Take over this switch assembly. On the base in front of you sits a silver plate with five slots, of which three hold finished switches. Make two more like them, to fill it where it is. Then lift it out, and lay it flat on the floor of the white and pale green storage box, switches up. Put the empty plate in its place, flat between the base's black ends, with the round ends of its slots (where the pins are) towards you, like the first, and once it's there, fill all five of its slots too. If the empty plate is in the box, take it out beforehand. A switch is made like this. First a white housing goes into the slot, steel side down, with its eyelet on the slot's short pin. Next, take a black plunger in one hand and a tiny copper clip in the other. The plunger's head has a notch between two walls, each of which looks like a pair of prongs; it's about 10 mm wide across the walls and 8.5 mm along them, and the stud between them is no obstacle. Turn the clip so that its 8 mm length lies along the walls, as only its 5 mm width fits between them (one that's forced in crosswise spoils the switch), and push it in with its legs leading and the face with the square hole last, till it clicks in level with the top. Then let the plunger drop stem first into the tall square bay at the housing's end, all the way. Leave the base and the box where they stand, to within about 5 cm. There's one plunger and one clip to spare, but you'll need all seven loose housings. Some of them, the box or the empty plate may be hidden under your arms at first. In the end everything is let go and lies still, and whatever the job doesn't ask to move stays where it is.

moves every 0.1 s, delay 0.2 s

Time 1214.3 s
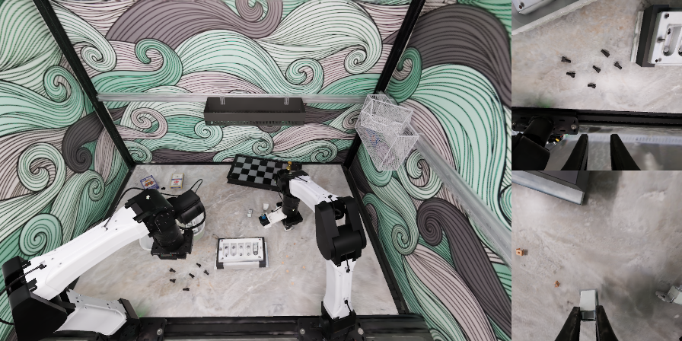C546 R528698360500600492475508597014 L444667318498600503600502507021

R472474488497529502490
R471477487496529502490
R470477487496529502490 L502500501
R469478489497529502490
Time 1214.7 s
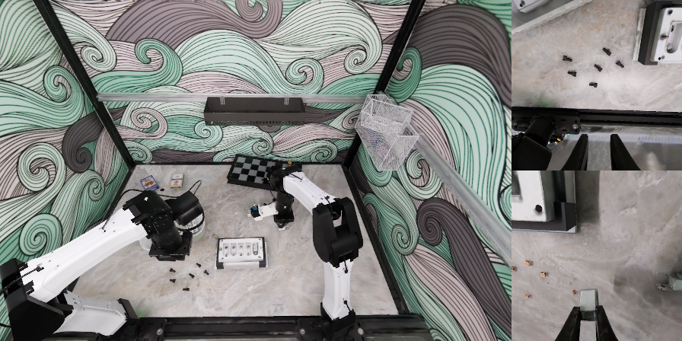C546 R521692357498599489502511599014 L443667318498600503600502506021

R468480488497529502490
R468482488497529502490
R467483489497530502490
R466484490497530503490
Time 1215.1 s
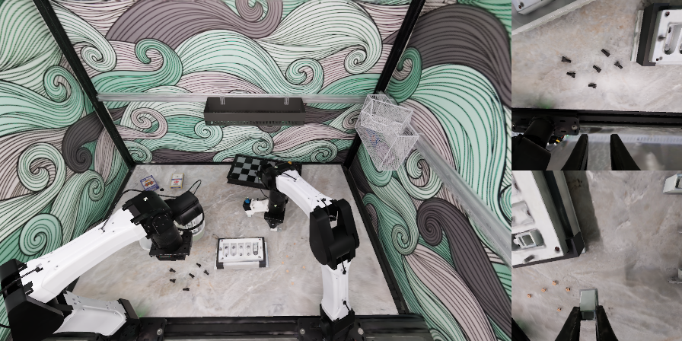C546 R511687354494599488531514594014 L444667318499600504600501506021

R466485490497530503490
R466487490497529503490
R465488490497529503490
R465490491497529503490
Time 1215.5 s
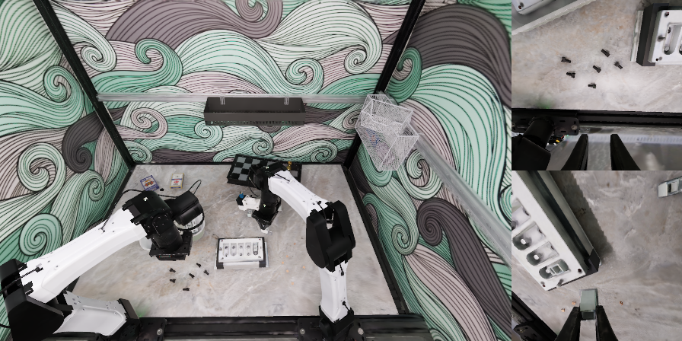C546 R503684351491599487552516584014 L444667318499600504600501506021

R465491491497530503490
R465492492497530503490
R464493493498530503490
R463495494499529503490
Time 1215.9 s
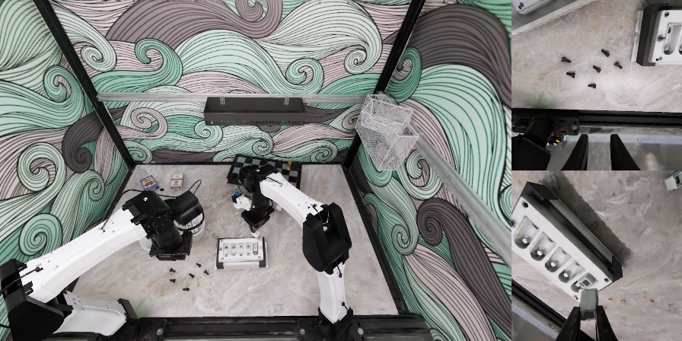C546 R495683347488598485573519566014 L444667318499600504600501506021

R463496493499529503490
R463499494499529503490
R463501495499530504490
R472501498499522503490
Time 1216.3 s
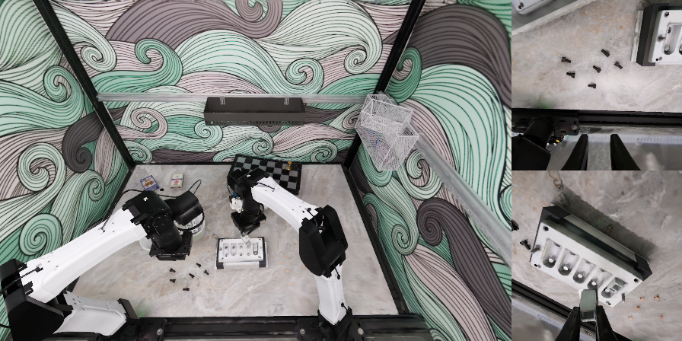C546 R486683343485598487588520544014 L444667318499600504600501506021

R475504498499520503490
R477507498499519503490
R477509498499518503490
R480508498500513502490
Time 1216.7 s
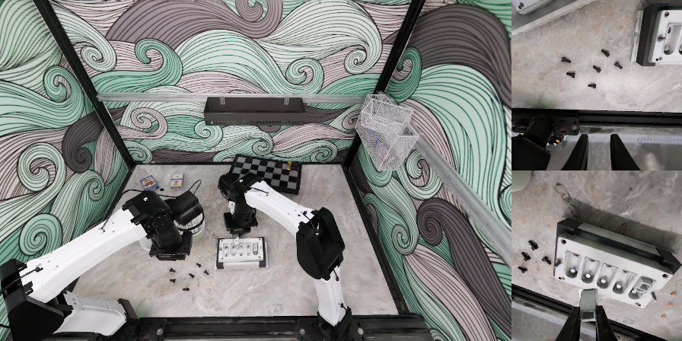C546 R480683342481598489595521523014 L444667318499600504600501506021

R483507501501511502490
R486509501501510502490
R488511501500510502490
R488511501500509502490
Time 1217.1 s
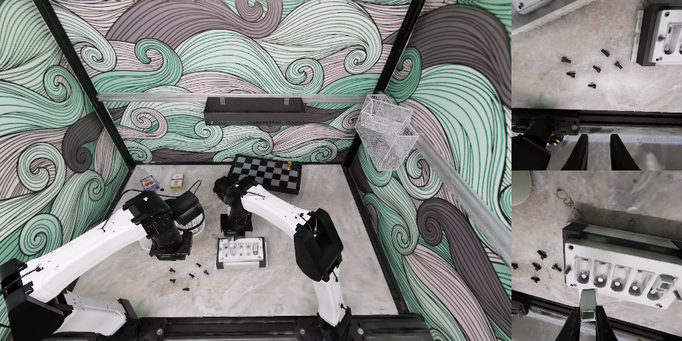C546 R477686340479597489597522510014 L444667318499600503600501506021

R487509501501509502490
R486509501501509502490
R488507500502506502490
R490504502502503502490
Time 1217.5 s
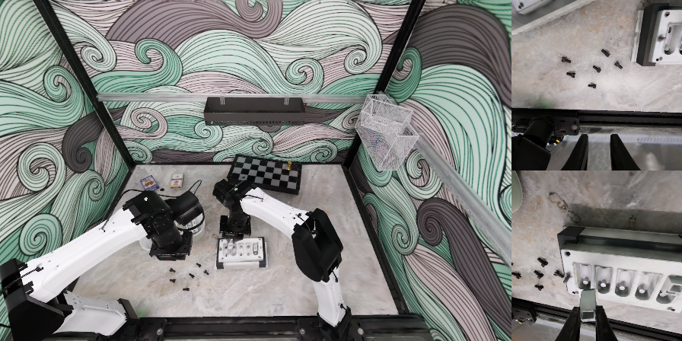C546 R476688340479597490598521501014 L444667318499600503600501506021

R491502503502501502490
R492500503503501502490
R492500503503500502490
R492500502503500502490
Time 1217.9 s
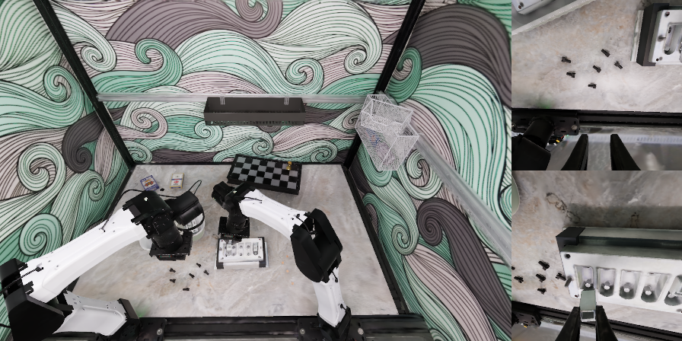C546 R475689340478597490598522498014 L444667318499600503600501506021

R494501501
R497501501
hold
hold
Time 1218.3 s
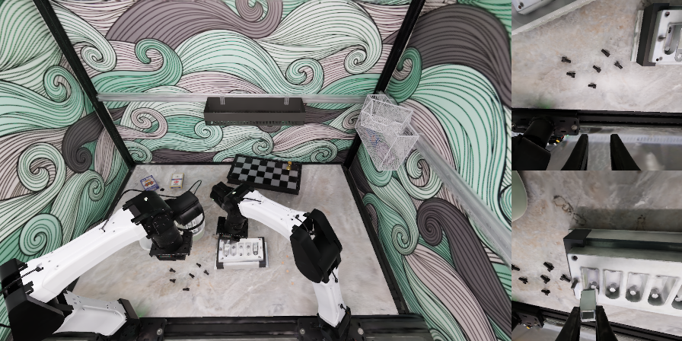C546 R473689340476597492597524499014 L444667318499600503600501506021

hold
R500502502
R499504503
R499507504
R498509505
R499512505
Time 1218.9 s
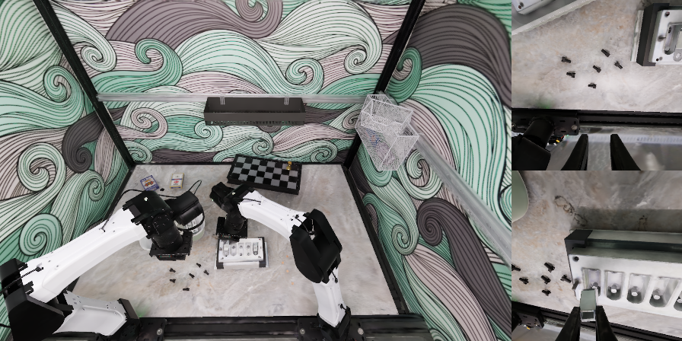C546 R472689341476597492597524499014 L444667318499600503600501506021

R499513505
R500513505
R501512505
R502510504
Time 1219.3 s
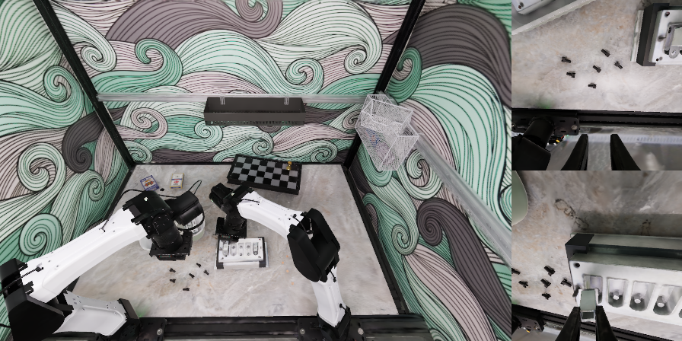C546 R472692341476597492597524499014 L444667318499600503600501506021

R502508503
R501506503
R502505503
R502505502
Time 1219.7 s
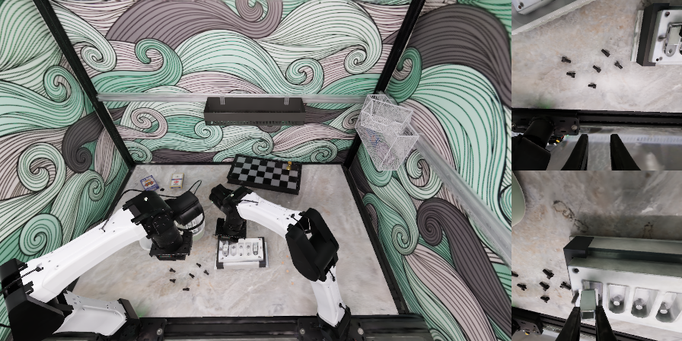C546 R472693341476597492597524499014 L444667318499600503600501506021

R501504501
R501502501
hold
hold
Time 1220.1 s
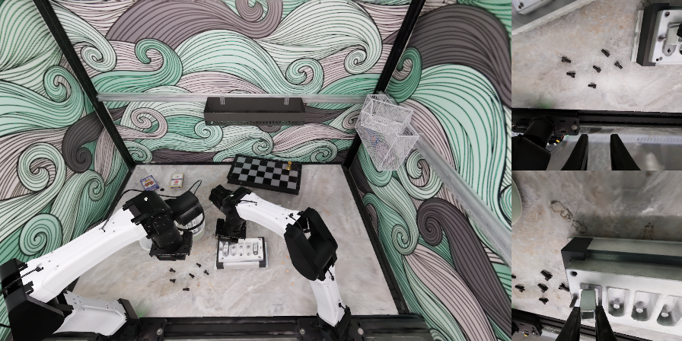C546 R472694341477597492597523499014 L444667318499600503600501506021

hold
R502500503
R504500504
R505500506
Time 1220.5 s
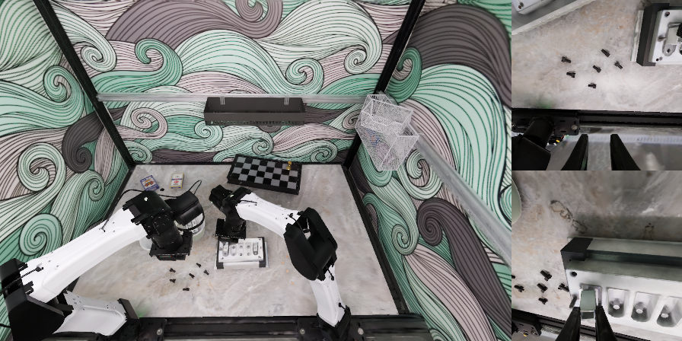C546 R472694341477597492597523499014 L444667318499600503600501506021

R506499507
R504500505
R503499504
R502499504
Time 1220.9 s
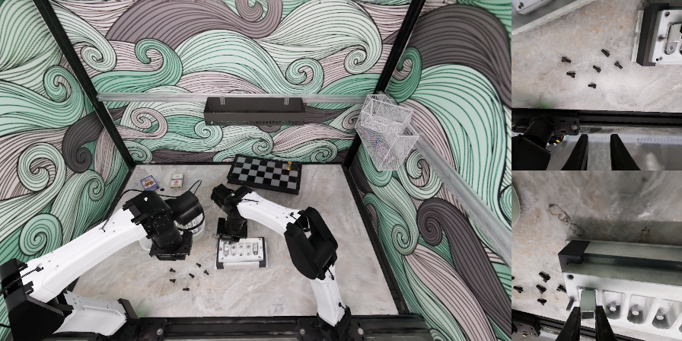C546 R472694342476597491597524500014 L444667318499600503600501506021

R502499504
R502501504
R501503504
R501505503
R501507502
R501507502
R501505502
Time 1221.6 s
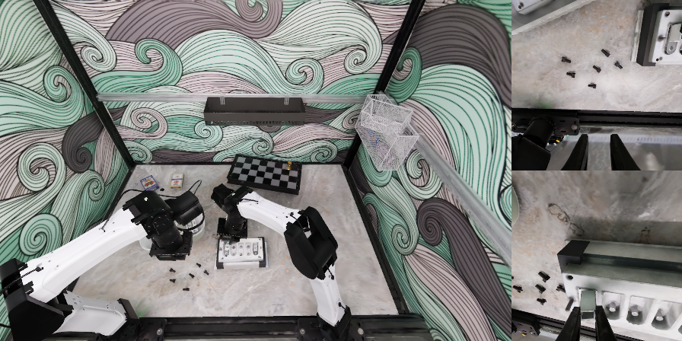C546 R473695342476597491597524500014 L444667318499600503600501506021

R501503502
R501502502
R501502502
R501502502
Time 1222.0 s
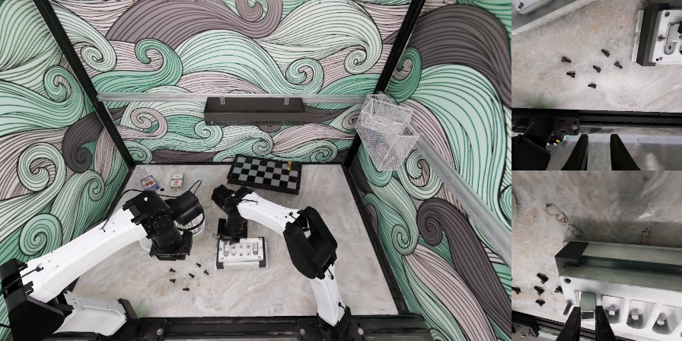C546 R473696342476597491597524500014 L444667318499600503600501506021

R501501502
R501501502
R501501502
R501500502
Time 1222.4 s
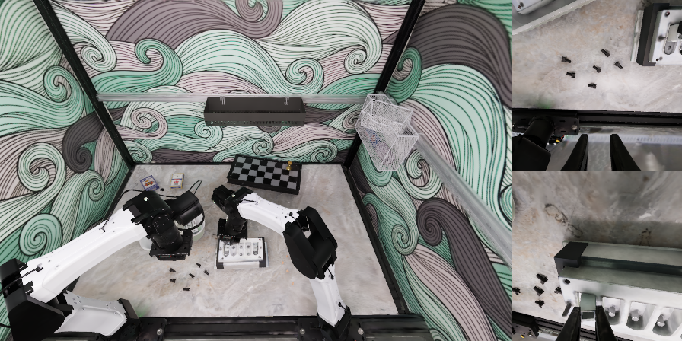C546 R473696342477597491597523500014 L444667318499600503600501506021

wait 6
R499502501503501496490
R498503501505500491490
R498504500506500487490
R497503500508499485490
R498501499508499485490
R497502499508499484490
R498502500506500488490
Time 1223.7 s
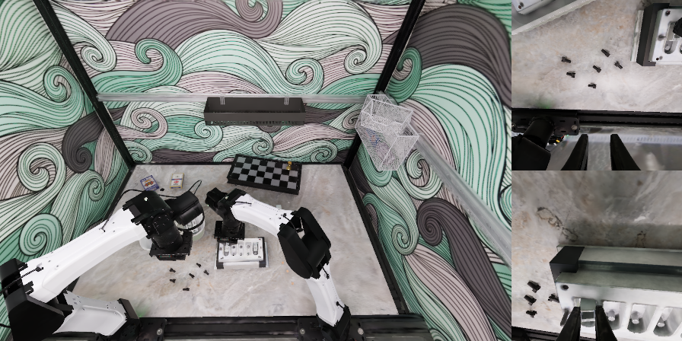C546 R472698342488599497599512502014 L444667318499600503600501506021

R499501500504500493490
R499501500503500497490
R499501500502500498490
R499501500502500498490
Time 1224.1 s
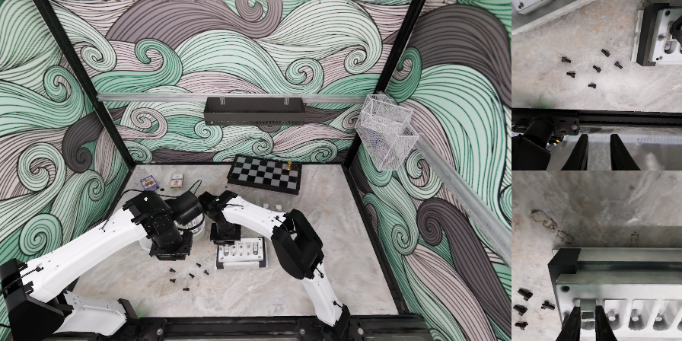C546 R472698342496600500600504502014 L444667318499600503600501506021

R500500500502499498490
R501499501
R501499501501499498514
R501499501501499499507
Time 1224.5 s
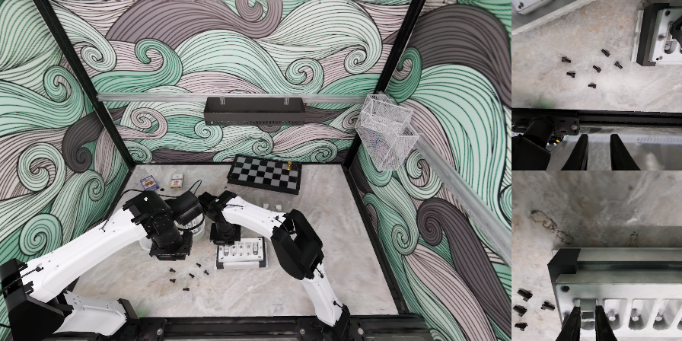C546 R472698342497600501600503502014 L444667318499600503600501506021

hold
R498496496
R497495494497499502500
R497495492496499502500
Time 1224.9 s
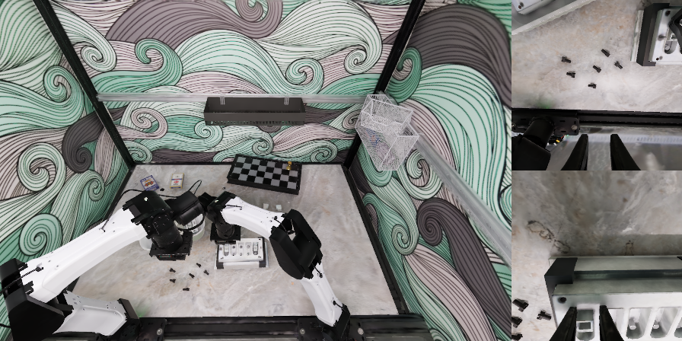C546 R472699345500600506600500502020 L444667318499600503600501506021

R497496492496499502500
R499491491495499501500
R502486490495499500500
R502482492496500500500
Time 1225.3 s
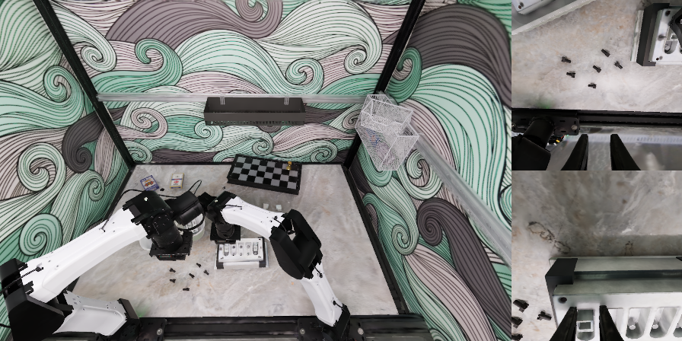C546 R472698344500600505600500502020 L444667318499600503600501506021

R502481493497500500500
R502480493
R501479494
R507481506
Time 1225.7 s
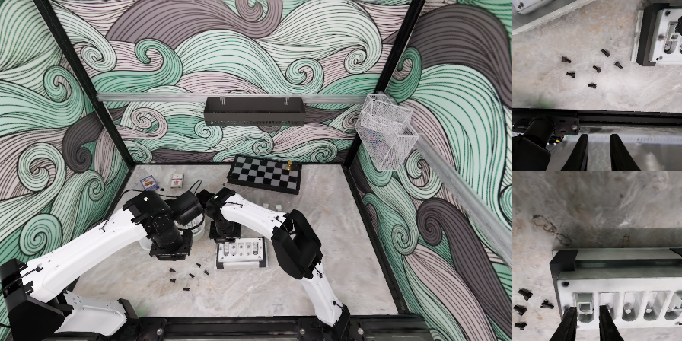C546 R473694344500600503600500502020 L444667318499600503600501506021

R511483519498502501500
R518490531498503501500
R522499537497504500500
R521505532497502499500
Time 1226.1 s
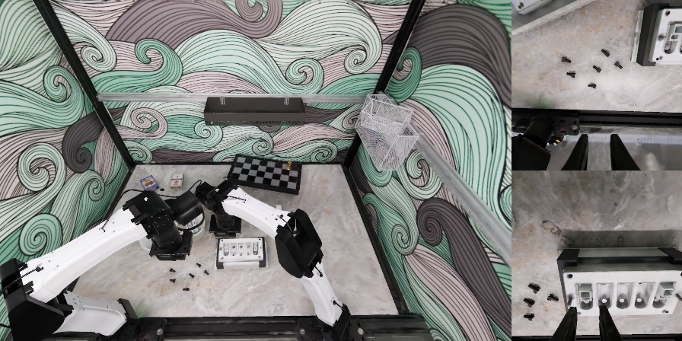C546 R474687350498600504600502499020 L444667318499600503600501506021

R518507530497501499505
R517507530497501499505
R515506530
R518510531497501500500
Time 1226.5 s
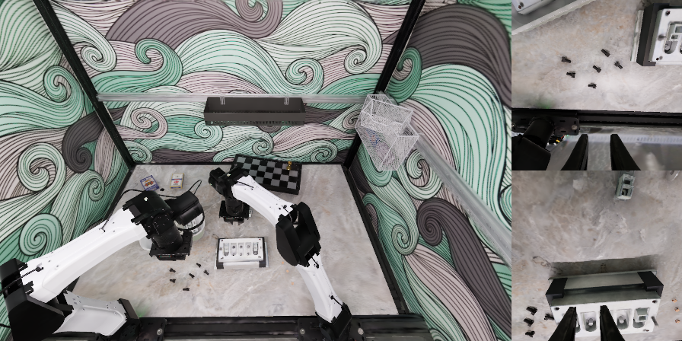C546 R480689362499600504600501493024 L444667318499600503600501506021

R520514530497502500500
R518514526497501500500
R515518524497501500500
R512519520497501500500
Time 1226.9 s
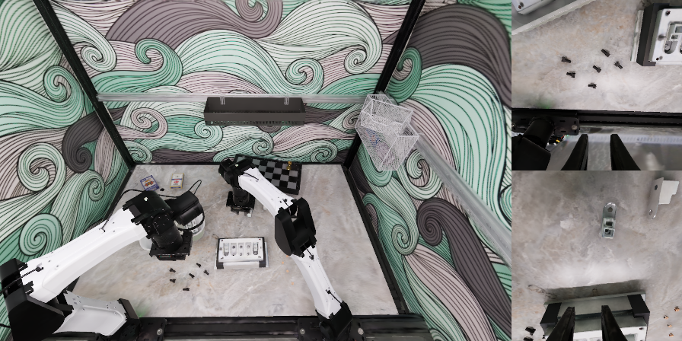C546 R487693375500600503599500488024 L444667318499600503600501506021

R509519516
R508517513497500500500
R506512509
R504511505498500501500
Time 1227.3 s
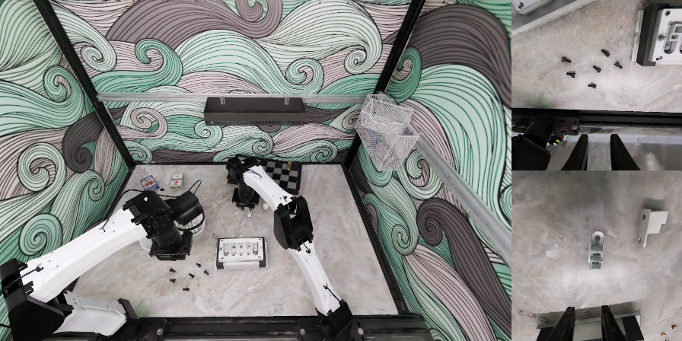C546 R490698381501600502599499487024 L444667318499600503600501506021

R503511502
R501512501
R501514501498500501500
R501516501
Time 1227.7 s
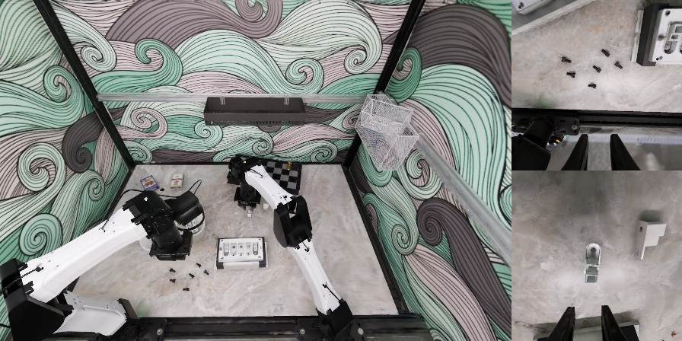C546 R491700383501600502599499486024 L444667318499600503600501506021

R501516502
R502517502498501501500
R501515501
R501512500
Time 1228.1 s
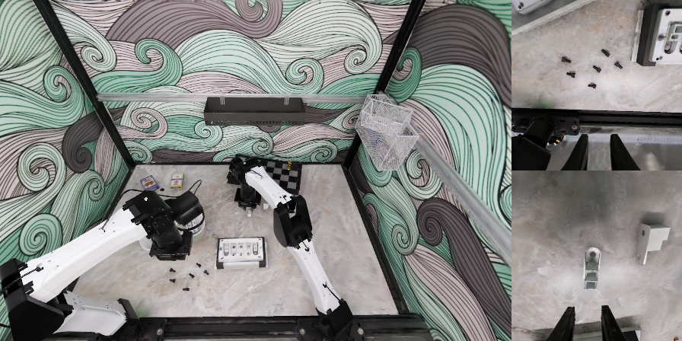C546 R491702384501600502599499485024 L444667318499600503600501506021

R500509500
R500508499
R500508498
R501507498
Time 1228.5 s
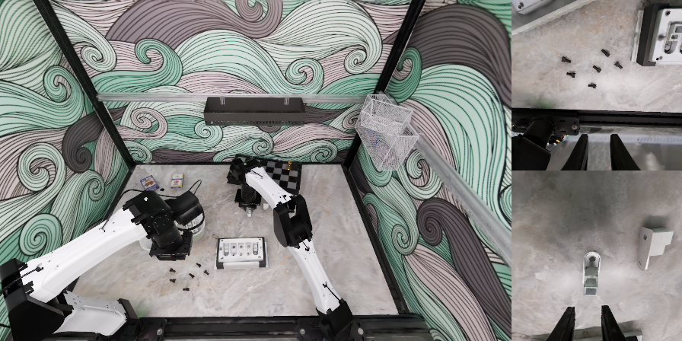C546 R491703384501600502599499485024 L444667318499600503600501506021

R501505499
hold
hold
hold
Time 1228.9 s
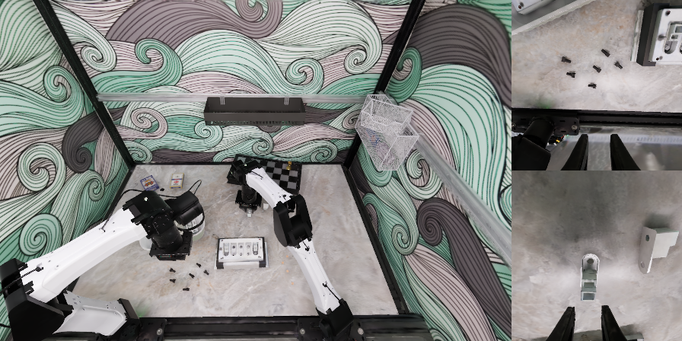C546 R492705384501600500599499485024 L444667318499600503600501506021

hold
R500503500500501500500
R500506500500503500500
R500507500500504500500
R500506502501506500500
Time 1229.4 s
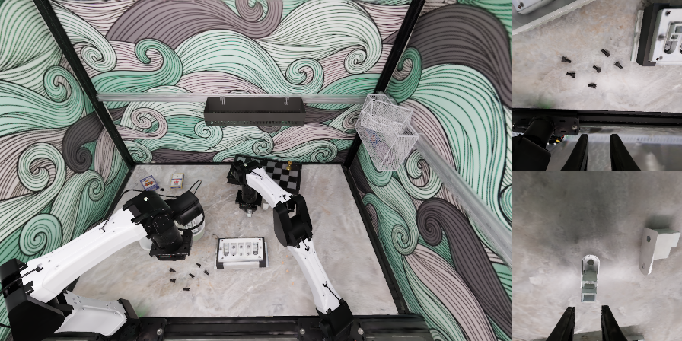C546 R492707384501600500599499485024 L444667318499600503600501506021

R499506503501507501500
R499505503501507501500
R499503502501505501500
R500501502501504500500
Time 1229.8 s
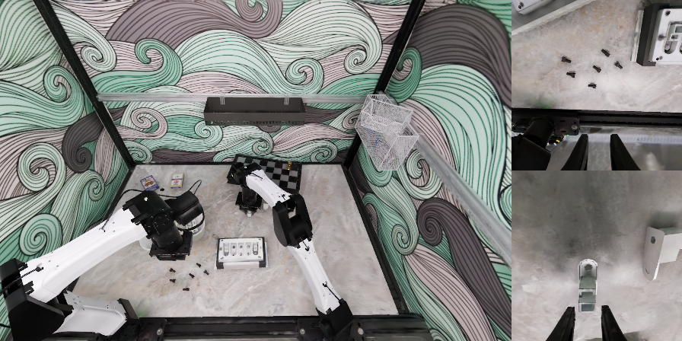C546 R492709384501600499598499480024 L444667318499600503600501506021

R500500502501503500500
R500498502
R500498501
R500498501
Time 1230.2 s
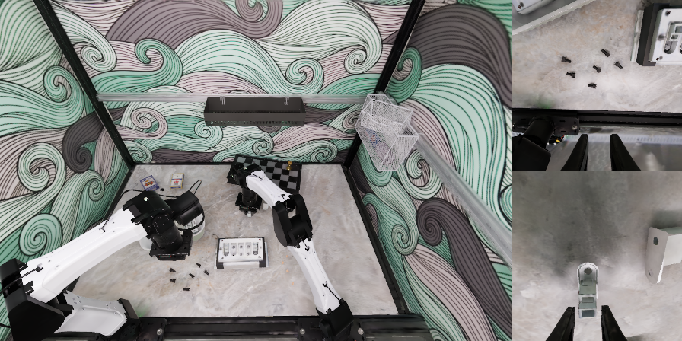C546 R492710384500600500598500478024 L444667318499600503600501506021

hold
R500498500
R500498500
R500498500
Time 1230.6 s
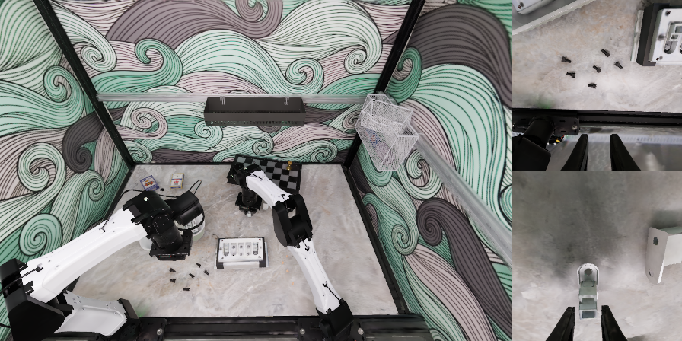C546 R492710384500600500597500477024 L444667318499600503600501506021

R500497501
R500497501
R500497500
R500497501500500500475
R500497501500500500475
R499498501500500500487
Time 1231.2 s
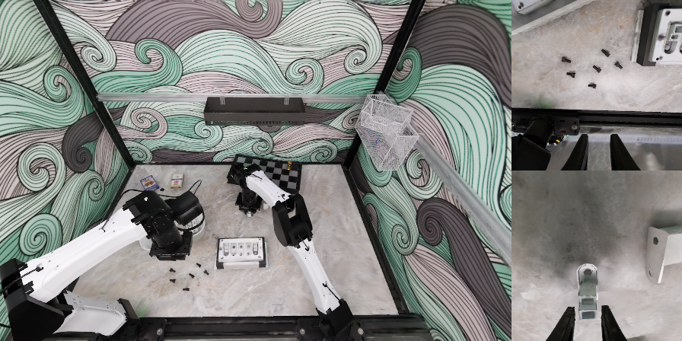C546 R492710384501600500597499477014 L444667318499600503600501506021

R499499500500500500487
R500500500500500500487
R500497499
R500493498
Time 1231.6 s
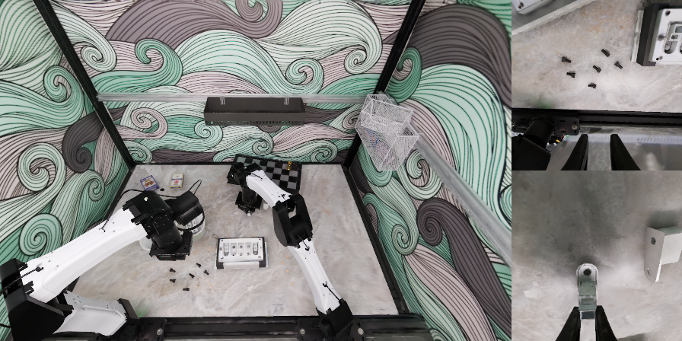C546 R492709384500600500597500477014 L444667318499600503600501506021

R501491498499492500490
R501491499500484500490
R501493500500477500490
R502496499499474500490
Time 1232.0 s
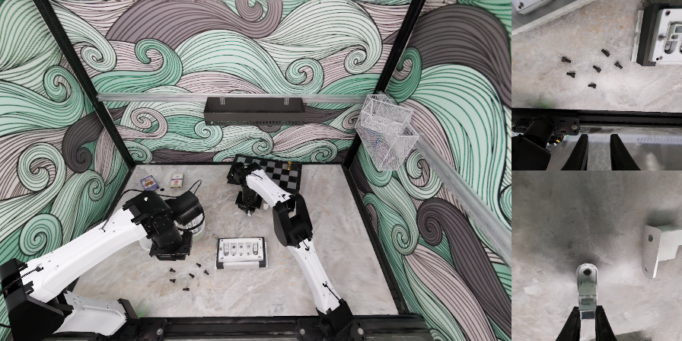C546 R492707384500600500598500481014 L444667318499600503600501506021

R502495500499472500490
R502496500500471500490
R502499499499470499490
R502501498499470499490
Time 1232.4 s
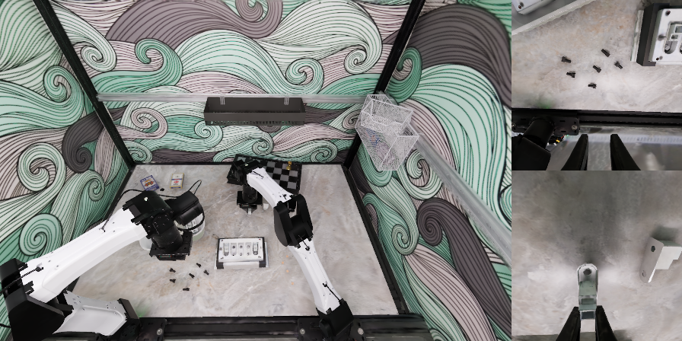C546 R492705384500600501600500504014 L444667318499600503600501506021

R502500499499470499490
R502501499499470499490
R502500500499470499490
R502501500499470499490
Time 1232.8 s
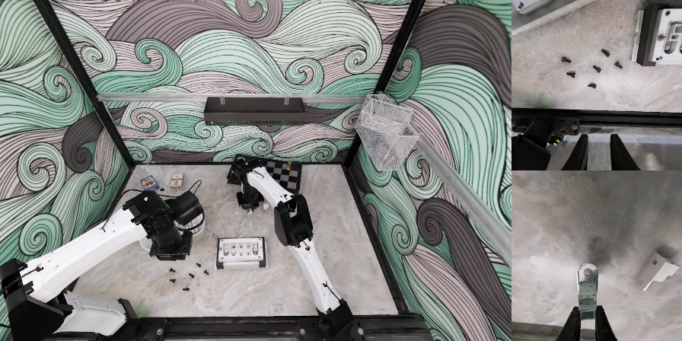C546 R492704384500600500594500534014 L444667318499600503600501506021

R503503500498469499490
R504503499498470499490
R503504499498470499490
R503503499498470499490
